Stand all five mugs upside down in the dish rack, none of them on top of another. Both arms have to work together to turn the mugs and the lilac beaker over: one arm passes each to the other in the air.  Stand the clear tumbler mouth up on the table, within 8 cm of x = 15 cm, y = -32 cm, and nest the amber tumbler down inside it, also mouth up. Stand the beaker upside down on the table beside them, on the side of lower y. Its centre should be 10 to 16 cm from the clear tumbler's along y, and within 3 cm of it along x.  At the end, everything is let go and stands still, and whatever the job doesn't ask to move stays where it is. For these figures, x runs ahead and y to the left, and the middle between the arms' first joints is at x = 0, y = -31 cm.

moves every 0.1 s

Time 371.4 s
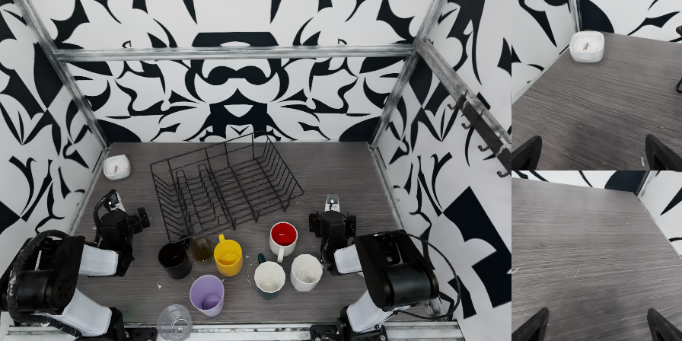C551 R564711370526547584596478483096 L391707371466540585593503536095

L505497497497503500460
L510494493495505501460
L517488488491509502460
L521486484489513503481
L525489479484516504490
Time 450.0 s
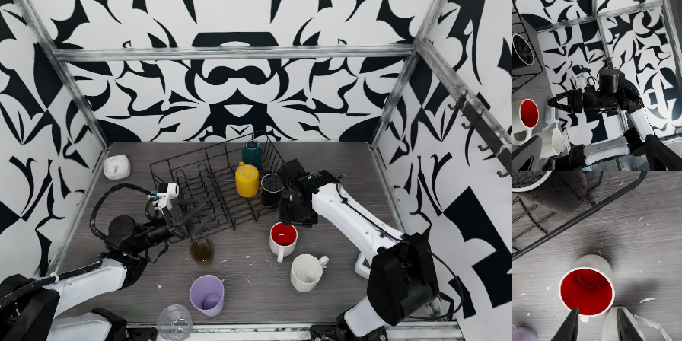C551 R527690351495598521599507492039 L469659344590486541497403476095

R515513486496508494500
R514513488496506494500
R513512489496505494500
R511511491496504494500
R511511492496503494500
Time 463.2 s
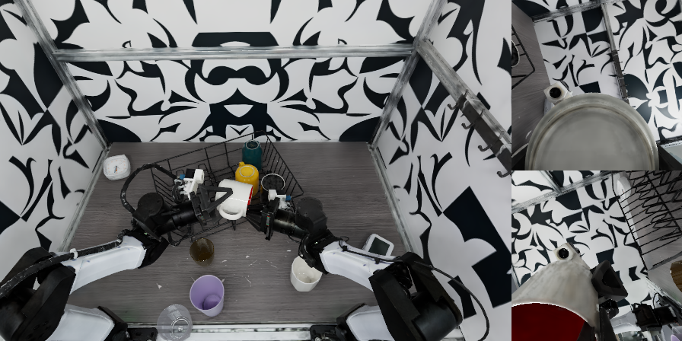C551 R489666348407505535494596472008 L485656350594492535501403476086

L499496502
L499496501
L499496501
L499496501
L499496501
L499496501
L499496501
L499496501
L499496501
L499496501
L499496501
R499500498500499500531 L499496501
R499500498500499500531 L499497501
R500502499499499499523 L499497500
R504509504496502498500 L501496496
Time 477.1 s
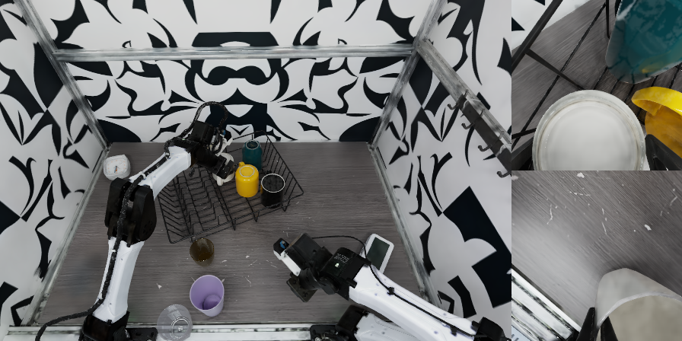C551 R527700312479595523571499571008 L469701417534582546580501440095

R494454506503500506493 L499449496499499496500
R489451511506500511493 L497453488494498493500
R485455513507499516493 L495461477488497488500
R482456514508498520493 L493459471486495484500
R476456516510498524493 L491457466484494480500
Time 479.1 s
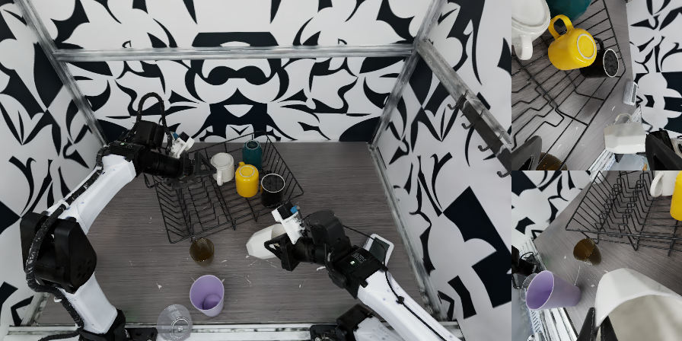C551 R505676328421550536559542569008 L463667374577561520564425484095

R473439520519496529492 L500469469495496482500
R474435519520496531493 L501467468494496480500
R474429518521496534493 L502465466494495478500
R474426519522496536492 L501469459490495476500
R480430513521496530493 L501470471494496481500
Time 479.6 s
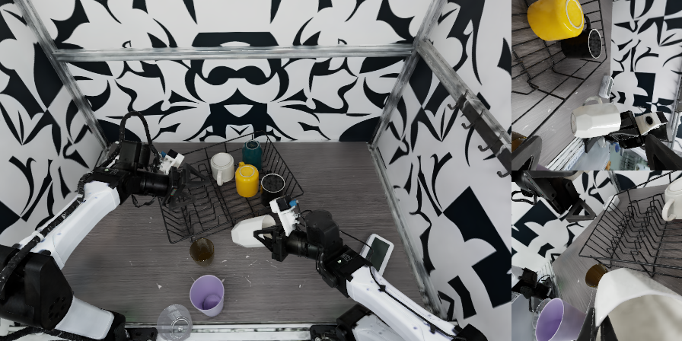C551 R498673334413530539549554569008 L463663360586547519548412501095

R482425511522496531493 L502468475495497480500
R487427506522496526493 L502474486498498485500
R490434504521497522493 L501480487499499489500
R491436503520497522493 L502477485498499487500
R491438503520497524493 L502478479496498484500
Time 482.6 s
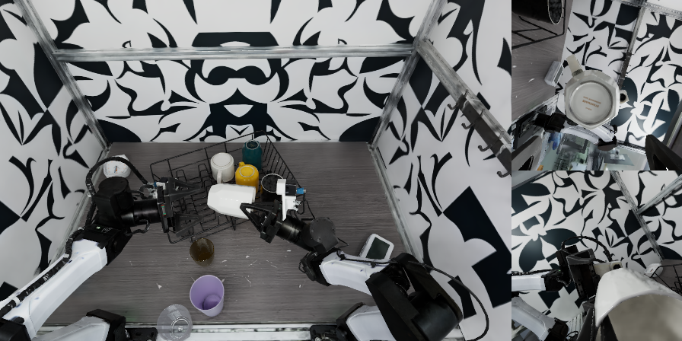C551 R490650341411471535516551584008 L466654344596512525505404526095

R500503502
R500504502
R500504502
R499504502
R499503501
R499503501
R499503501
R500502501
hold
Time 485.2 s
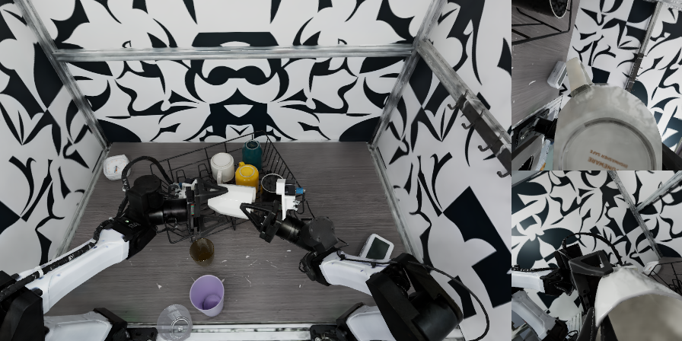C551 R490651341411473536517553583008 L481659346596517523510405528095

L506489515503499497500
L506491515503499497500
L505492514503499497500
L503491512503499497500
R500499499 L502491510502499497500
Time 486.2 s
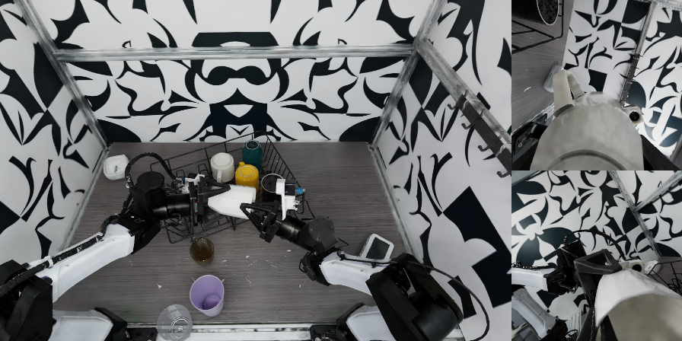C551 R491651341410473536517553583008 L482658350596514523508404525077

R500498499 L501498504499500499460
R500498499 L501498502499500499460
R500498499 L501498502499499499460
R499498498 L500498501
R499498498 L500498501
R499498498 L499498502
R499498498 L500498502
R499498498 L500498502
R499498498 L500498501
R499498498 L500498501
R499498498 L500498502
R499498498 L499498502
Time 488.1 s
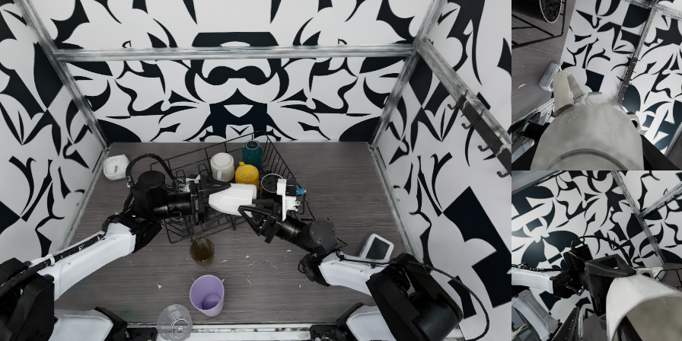C551 R490648340411468534515550585038 L483657351596513524505405532077

R501509506497501497500 L500500499507502502490
R501512506496500496500 L499502499507502503490
R500512506496500496500 L499503499507502503490
R503512504496500496500 L499502499507502503490
R507511503495500497500 L499503499506502503490
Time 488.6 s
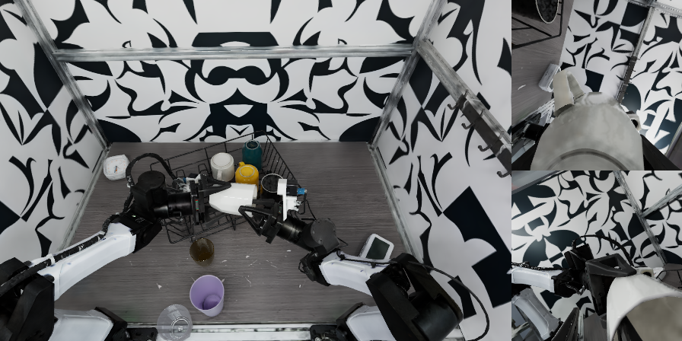C551 R491648340411469533515549586038 L483657351596513524506405529077

R515511502496501497500 L497502498504502502490
R523509500496502498500 L496500497503501501490
R533509498496503499500 L492499495
R537509496495502499500 L488498493
R533511495491500500500 L486497494501501505490
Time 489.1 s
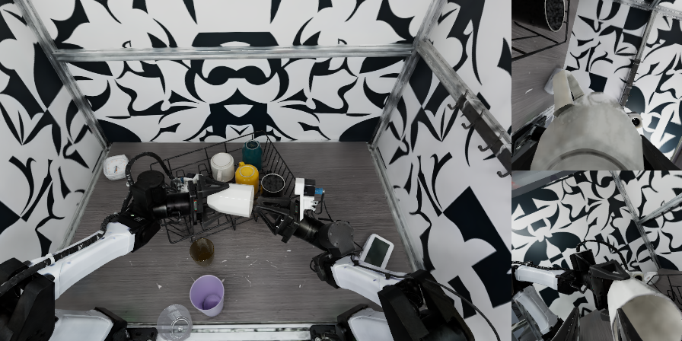C551 R502644339412466533517544588038 L480660352595517527509405529077

R525522497483497499500 L488493492503503508490
R517531501473496499500 L492487493506504513490
R513534505468495499500 L494481497509505516490
R508534507463495500540 L495481501511505519490
R505538511458496500540 L494488503509505522490
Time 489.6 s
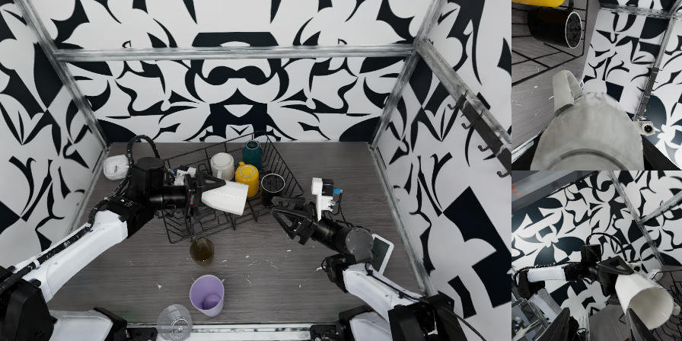C551 R509642336412467533512553584067 L477659355589536529529408525077

R501541515454496500540 L495499506506504524490
R500542517453497501519 L497508507504504526490
R498542520452497501510 L498512507503504527490
R497539521453498501500 L499509508503504526490
R495535520454498502500 L501506509504504525490
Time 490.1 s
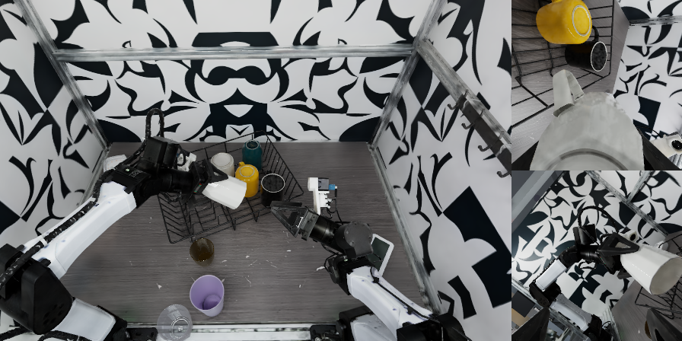C551 R509646338410477538505580560095 L474662364571563532559422521077

R494534518455499502500 L502505510504504525490
R493535518455499501500 L503506511504503525490
R493534517456500501500 L504507512504503525490
R493533517458501501500 L504509512504502525490
R494534516459501501500 L504510512503501525490
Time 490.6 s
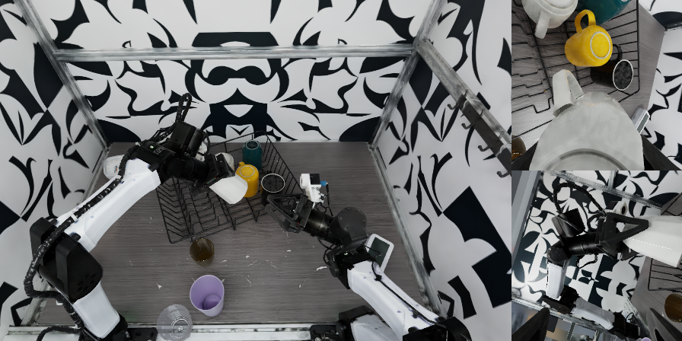C551 R506648341409487539499595530095 L476667372547582534583446516077

R495533515463502500500 L505512510503501525490
R496533514467502499500 L506513509503500526490
R498533512473503498500 L506515507504500526490
R499532511478503498500 L506516506504499527490
R500531509481503497500 L505517502503499525490
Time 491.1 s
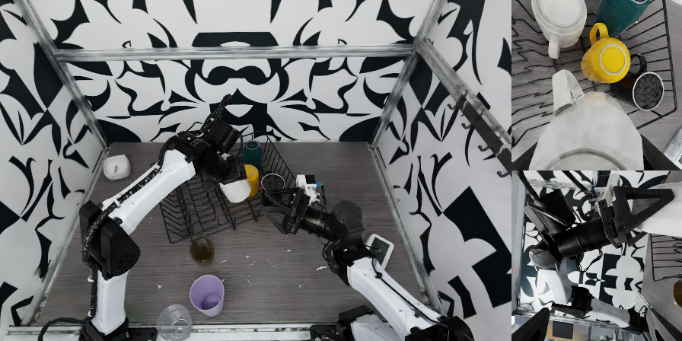C551 R505649343408492540497599512095 L482674378519590538596474512077

R500529509484503497500 L504515500503499522490
R500527508485503497500 L500512497502498518490
R500526508486503497500 L496505496502498513490
R500524507487503497500 L496501496502498510490
R501519504490502498500 L497500497502498508490
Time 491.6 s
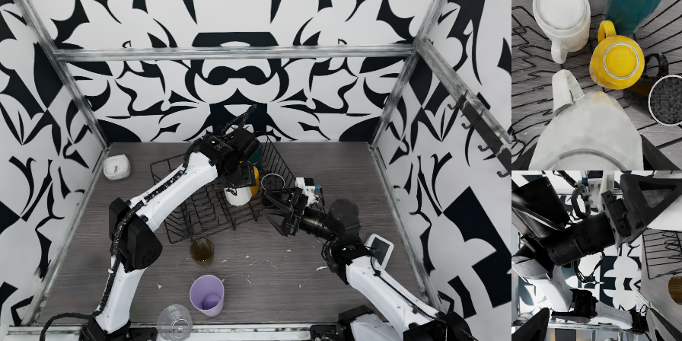C551 R505654345409498542498600503095 L484680379503592540599491512077

R501513502494501498500 L500501497502498508490
R500509500496500499500 L502503496501498507490
R500506499 L502504494500498507490
R500504499 L501504494500498507490
R500502499 L499501494501497506490
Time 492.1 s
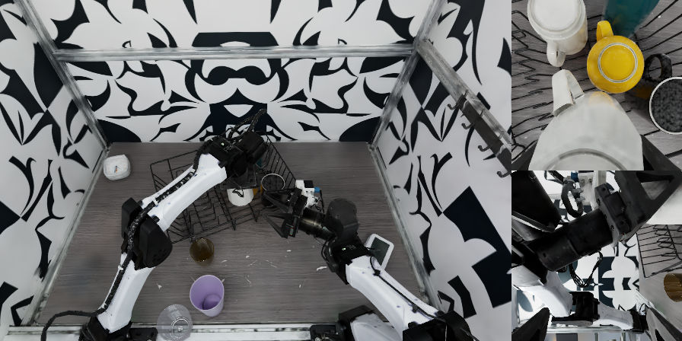C551 R505656345410501543500600498095 L486683380498591541599497511077

R500502499 L497498494501497505490
R500502499 L495496493501497504490
L495495494501497503490
L495495494500497502490
R500498499 L495495494500497502490
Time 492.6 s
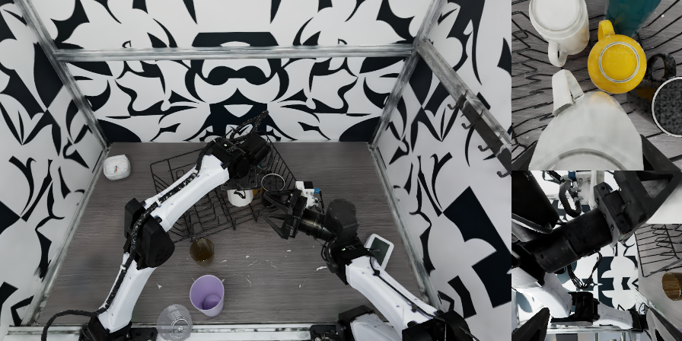C551 R505657345410501543500600497095 L486683380496591541599500511077

R500498499 L496495494
R500498499 L497496496
R500498499 L498496497
R500498499 L499496499
R500498499 L499496500
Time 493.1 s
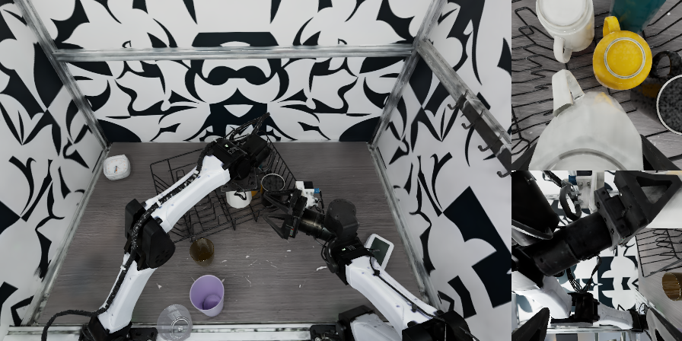C551 R505657345410501543500600497095 L485683379493591541599501513077

R500498500 L500496500
L500497501
L500497500
L500497500
L500497500
L500497500
L500497500
L500497500
L500498500
L500498500
L500498500
L501505500
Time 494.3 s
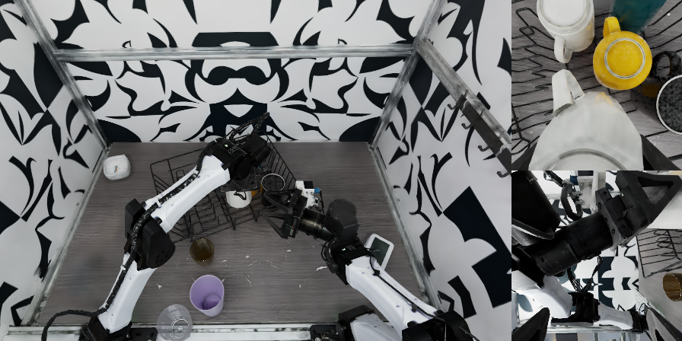C551 R505656345410501543500600498095 L485683379493591541599501513077

L501513499
L502525498500501500490
L503531498
L506526500
L507522502
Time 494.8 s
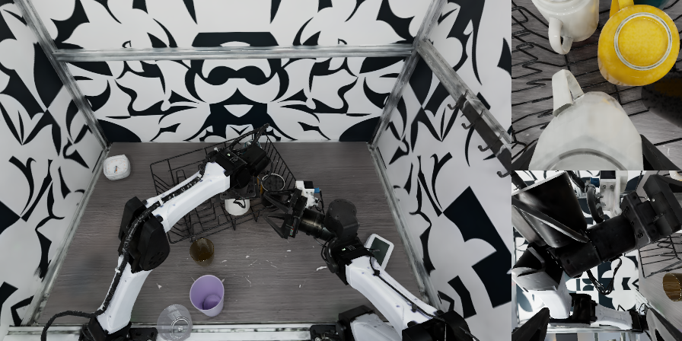C551 R505656345410501543500600498095 L484692377491592539599504513077

L507516504502501497490
L506515503
L505514502
L504510501
L503509500
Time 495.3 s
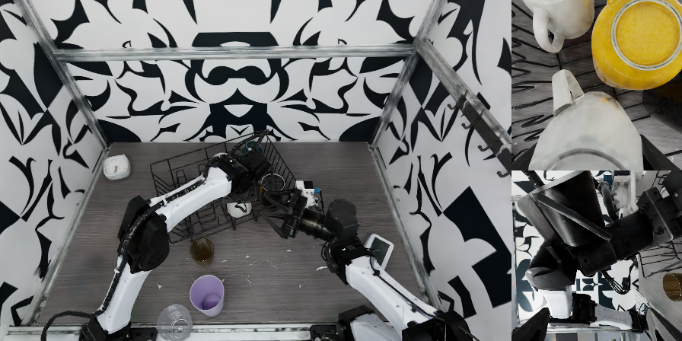C551 R505656345410501543500600498095 L485697378493591540599502513077

L503508500
L502511499
L502511499
L501510499
L502508499
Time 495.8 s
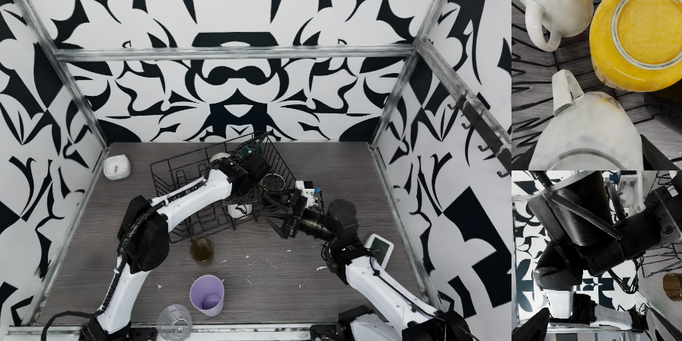C551 R505656345410501543500600498095 L486700378493591541599502513077

L502507499
L501505499
L501504499
L501504498
L501504498
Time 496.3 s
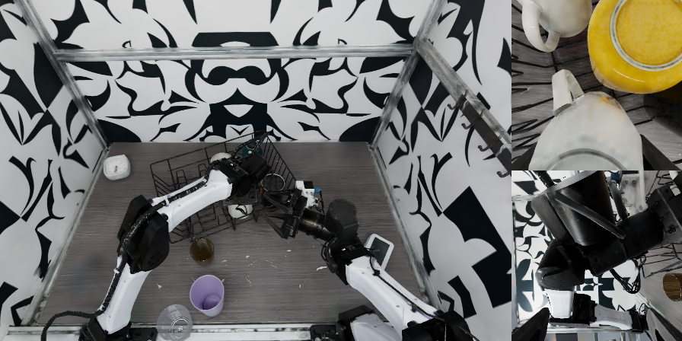C551 R505656345410501543500600498095 L486700378494591541599501513077

L500504498
L500504498
L501503498
L501503498
L501504498
L501503498
L501503498
L501503498
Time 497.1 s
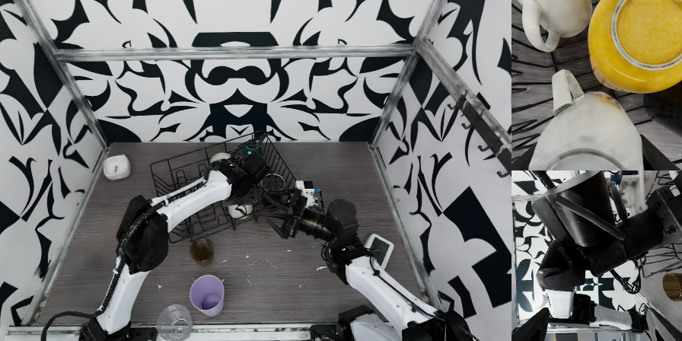C551 R505656345410501543500600498095 L486700378494591542599501513077

L501503498499501500519
L501503498499501501519
L501503498499500500518
L499505498
L498505498
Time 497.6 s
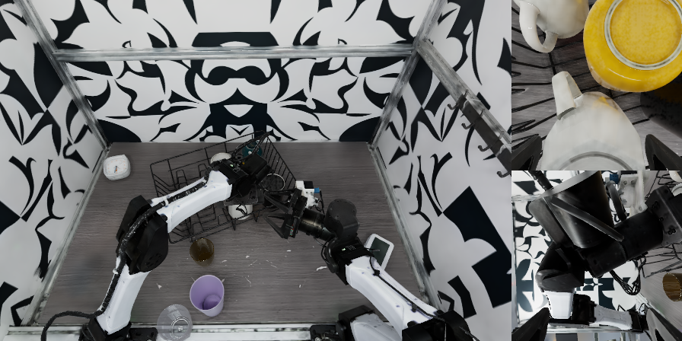C551 R505656345410501543500600498095 L486700378495590542599500512095

L497505498
L497502498
L497498498
L498487498
L498476498
L499460499
L497454498
L492460488496503503500
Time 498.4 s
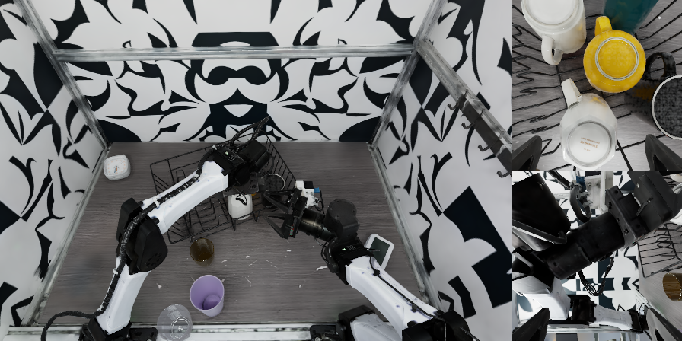C551 R505656345410501543500600498095 L488683379499589546599495512095

L487472478494507506500
L482489465491512509500
L481487457492516508500
L487486465495514505500
L489486466496515503460
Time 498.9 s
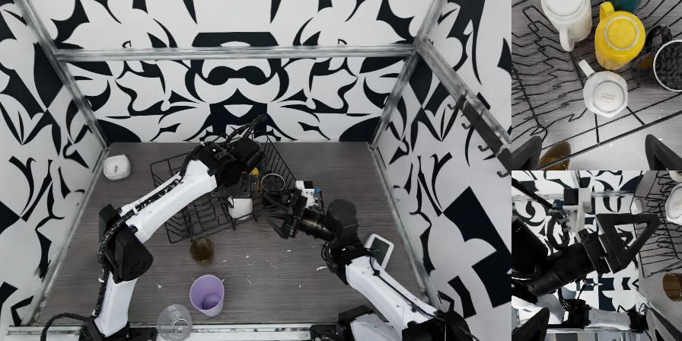C551 R505656345410501543500600498095 L482675368498591541600502499087

L489493466496517503460
L488501466495516505460
L491500464497517503482
L493499464498518502490
L491501462498518502500
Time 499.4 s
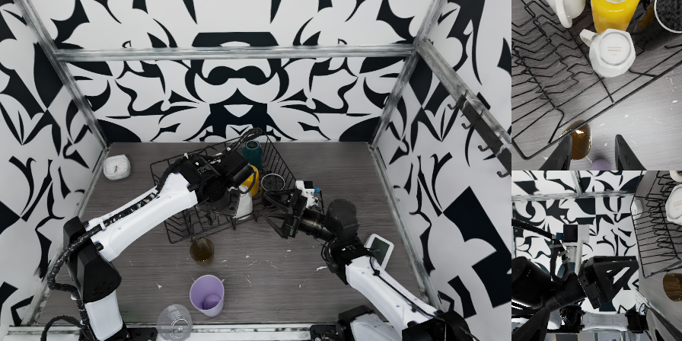C551 R505656345410501543500600498095 L476674353501593537597507479039

L491501462498519501500
L491503462498518501500
L491506460497519502500
L496506474498514501500
L496507474498513501500
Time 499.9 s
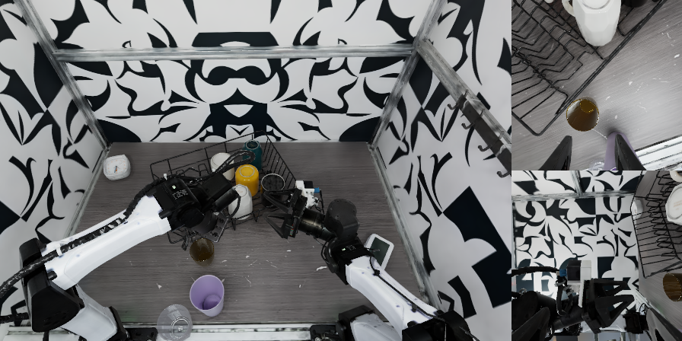C551 R505656345410501543500600498095 L470673338507594534591509459039

L494509471497514502500
L491511462497516503500
L494507471497513502500
L493508471497513502500
L491511468497514503500
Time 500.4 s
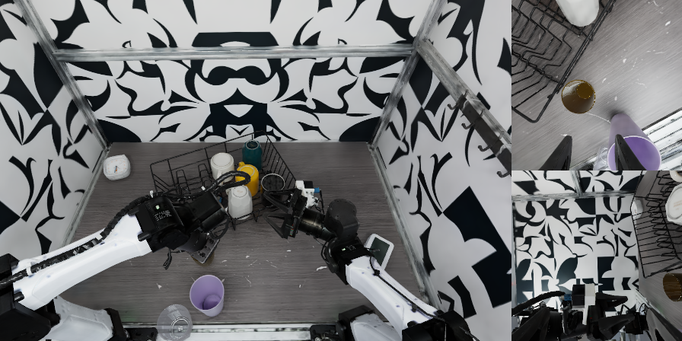C551 R505656345410501543500600498095 L466675326511594532582509444039

L487516460496516504500
L492511470496512503500
L492510471496512503500
L490514468496513504500
L486518459495516505500
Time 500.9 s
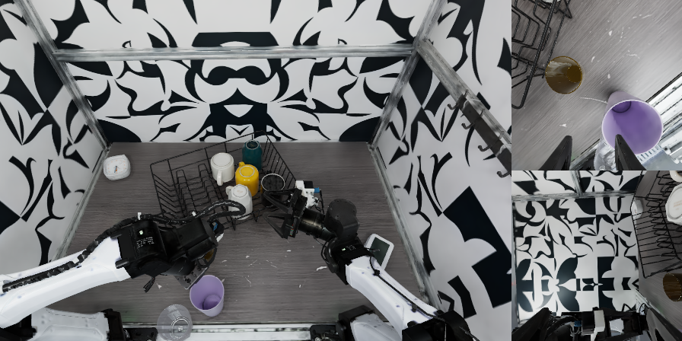C551 R505656345410501543500600498095 L462678312515595528570510429039

L489513468496512504500
L489512470496512504500
L488515467496513506500
L485519460495515507500
L483519458495516507500
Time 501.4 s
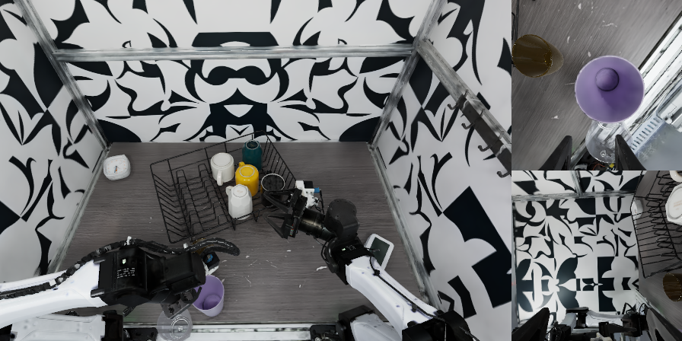C551 R505656345410501543500600498095 L458682298518596522554509416039

L483519460496515507500
L484518465496513507500
L486517471496510507500
L488515477496508506500
L489514480497506506500
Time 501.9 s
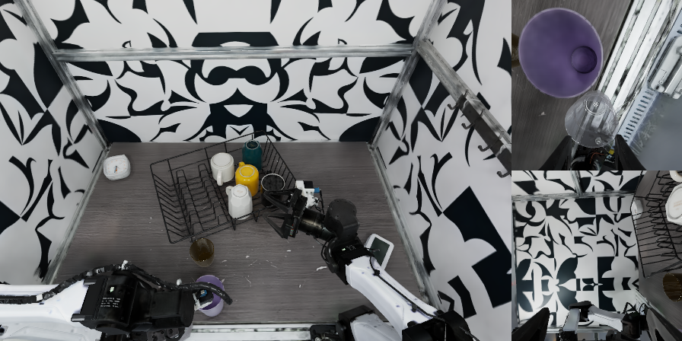C551 R505656345410501543500600498095 L453687286519597516535509407039

L490512482497505506500
L491510487498503505500
L492510489498502505500
L492509491498501505500
L493509490498501505500
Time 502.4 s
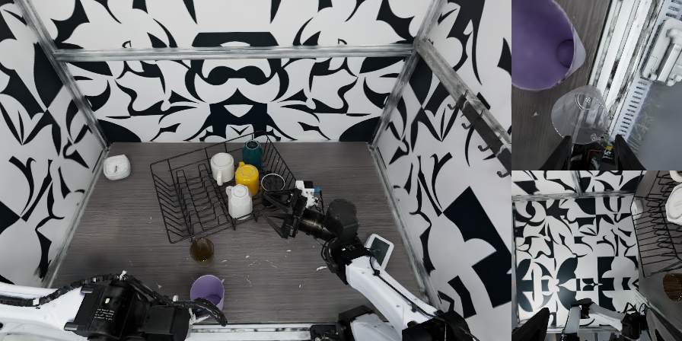C551 R505656345410501543500600498095 L452689281519597514528508404039

L493509490498501506500
L493510490498502506500
L493509492498501505500
L493508495499500505500
L495506497499499504500
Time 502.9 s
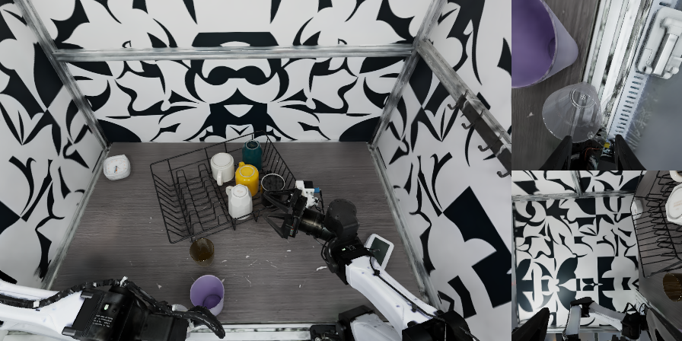C551 R505656345410501543500600498095 L451690279519597512524508403039

L496505498499498504500
L496506499499498505500
L496506499499498505500
L496505499499499505500
L496504499500499504500
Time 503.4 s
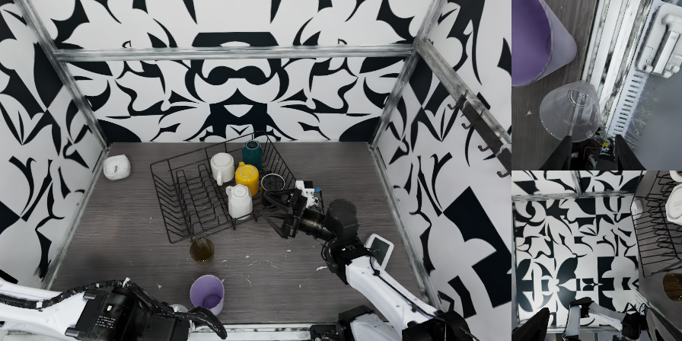C551 R505656345410501543500600498095 L450691278516598512525507404039

L497502500
L498501500
hold
hold
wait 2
L501507500
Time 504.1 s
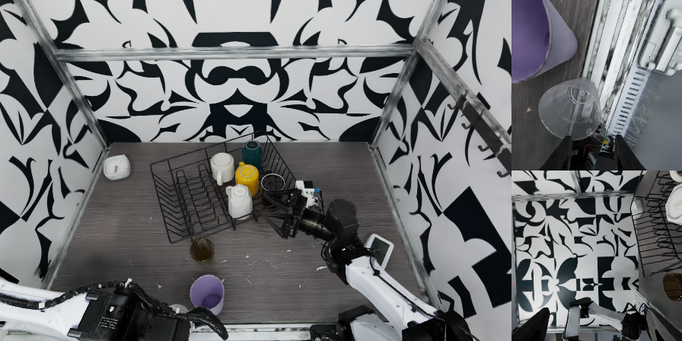C551 R505656345410501543500600498095 L450691278514598512526508404039

L502513500
L503522500
L507526499
L510527499499500496500
L511527499499500495500
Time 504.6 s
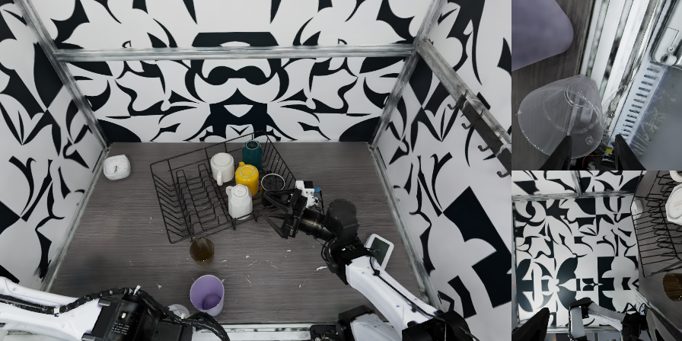C551 R505656345410501543500600498095 L447701278510599513525510404039

L513520499499500494500
L513515498499500494500
L513507498499501494500
L511502499499500495500
L509500499499500496500
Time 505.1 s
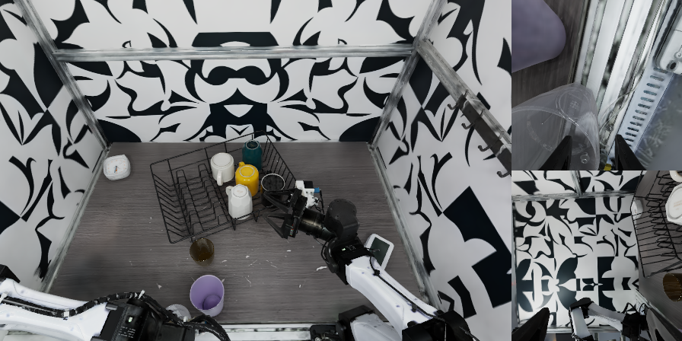C551 R505656345410501543500600498095 L449707278513598512526509404039

L507499499499500497500
L506499499
L505499499
L504500500
L503500500
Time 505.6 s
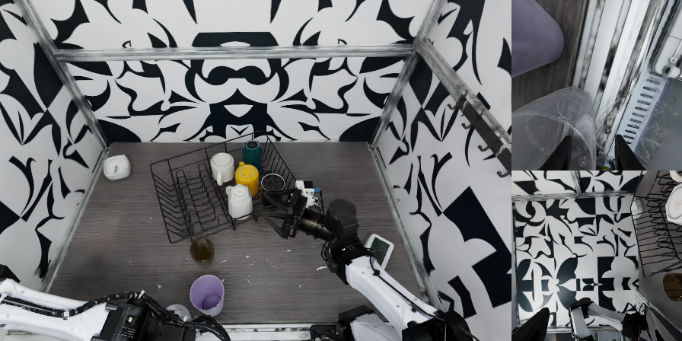C551 R505656345410501543500600498095 L450707278514598512526508404039

L502500500500501499461
L500500500500501500461
L500500501500501500483
L499500501501500500495
L499500501501500500495
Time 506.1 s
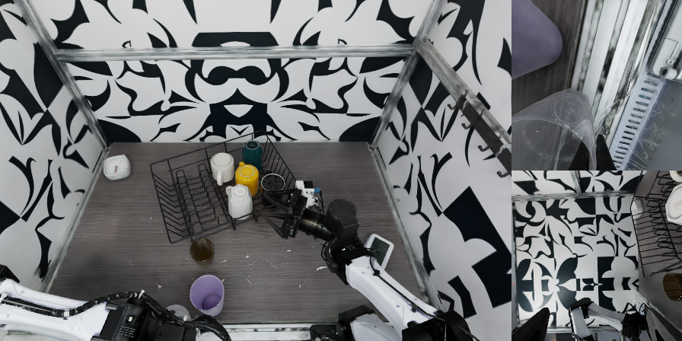C551 R505656345410501543500600498095 L450707277515598511526507404006

L500500501501500500495
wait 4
L499494501
L500489502
L499477502
L501464502
L494453503502499499495
L484449504503498500495
L476450514506497502495
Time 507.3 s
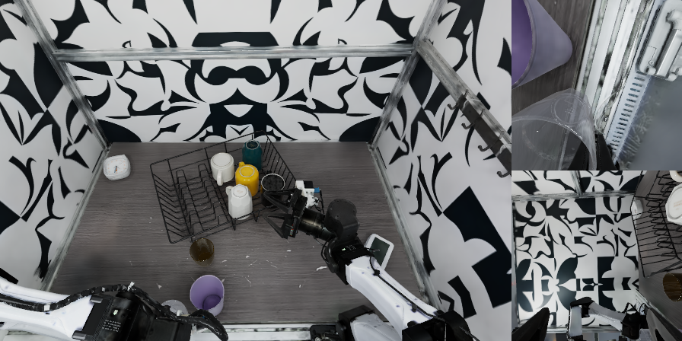C551 R505656345410501543500600498095 L450694278517598512525507404006

L473451523507496505495
L481454536509496505495
L489455544510498505495
L498462545510501505495
L506468541508505505495
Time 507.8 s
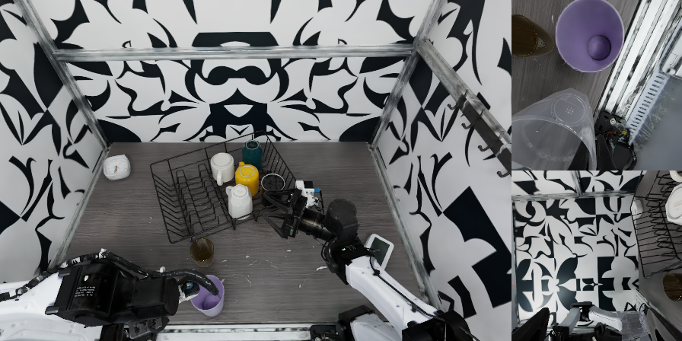C551 R505656345410501543500600498095 L446677291514597521534516407006

L511475537507506505495
L518479535506507503495
L524481534506507501495
L528480535506507499495
L536484534506506497495
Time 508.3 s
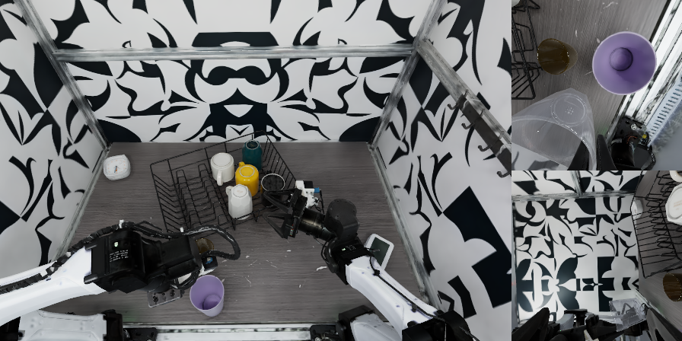C551 R505656345410501543500600498095 L453672305507597524529522407006

L540488534506505496495
L542491532505505496495
L544495529504504495495
L547498526504503494495
L547501523503503494495
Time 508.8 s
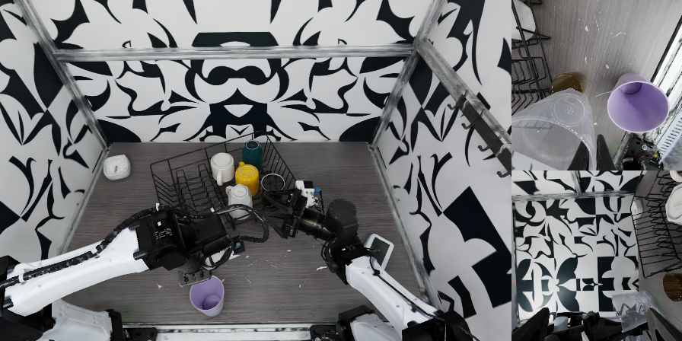C551 R505656345410501543500600498095 L467674314506596526524524406006

L547506518501502493495
L548510514500502493495
L546512509499502492495
L545516503497501492495
L544518498496501491495
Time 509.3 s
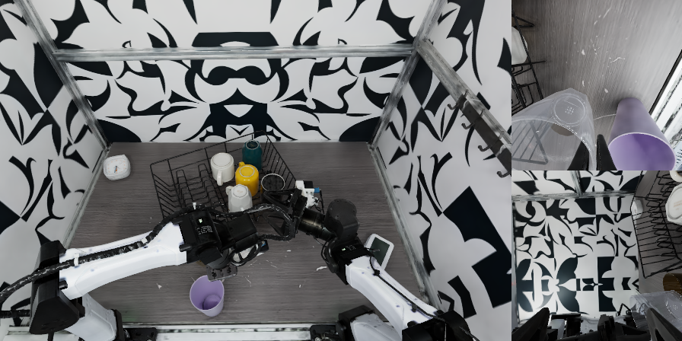C551 R505656345410501543500600498095 L480684318506597524522522405006

L542519494496501490495
L538522488495499490495
L532525486494498491495
L525526485493498493495
L521521488494498494495
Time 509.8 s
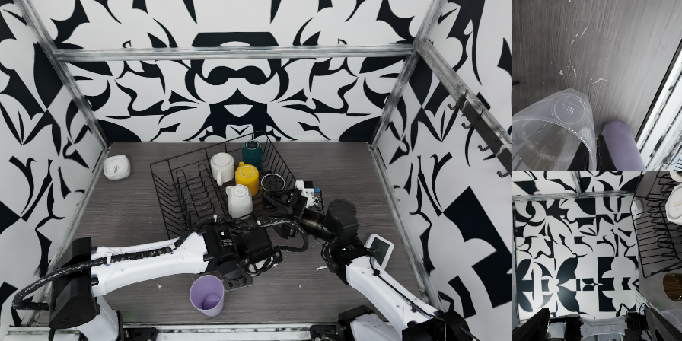C551 R505656345410501543500600498095 L489695314510598518522516404006

L518515489495498494495
L515512490496498494495
L512511490496498495495
L510511491496498495495
L510509492496498496495
